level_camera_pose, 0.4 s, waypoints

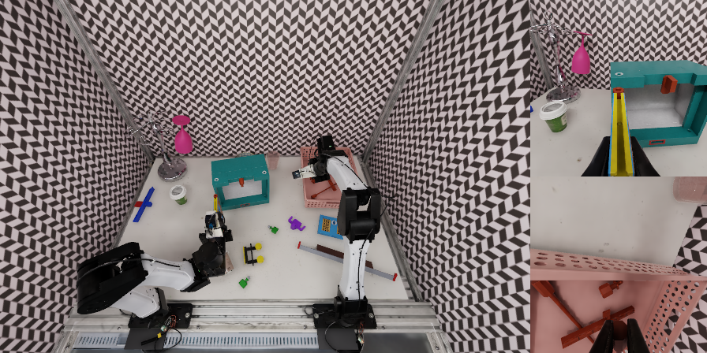R 204 766 647, -12 88 46, -24 -47 85, 14. L -180 694 397, -13 -1 99, 99 0 13, 14. Camera 878, -1 77 64, 100 1 0
R551691412488588546476453585014 L455673349487499599599500513014

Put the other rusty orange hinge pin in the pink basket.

R551701410488590542475457587010 L455673349487499599599500513000
